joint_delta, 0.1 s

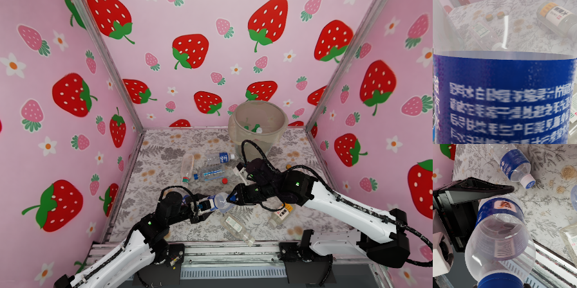R joints 59 72 73 -50 -17 53, 131 6 264, 7 68 -73, 23 -72 -66, 29. L joints -41 32 18 -11 20 32, 153 92 168, 41 -82 -40, -89 -28 -35, 56. Camera -118 62 883, 64 0 -77, -1 -100 -1

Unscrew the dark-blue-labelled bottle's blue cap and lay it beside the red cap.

R499498498503496387483 L500500500500499501497
